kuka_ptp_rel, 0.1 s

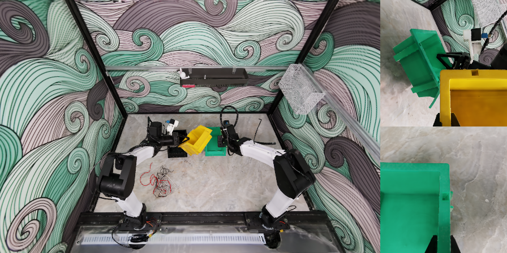R joints 28 100 61 -10 17 19, 420 -138 113, 71 4 -71, 5 -100 0, 11. L joints -11 96 52 15 59 -35, 367 80 186, 27 -93 -25, -41 -35 84, 9. Camera -129 61 880, 64 0 -76, 0 -100 0

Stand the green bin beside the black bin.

R: PTP_REL {A1 1.11, A2 1.77, A3 1.29, A4 -0.09, A5 0.59, A6 0.92}
R: GRIP(0.3)
L: PTP_REL {A1 0.50, A2 -1.06, A3 -1.74, A4 2.27, A5 -0.34, A6 -3.78}
L: GRIP(0.0)
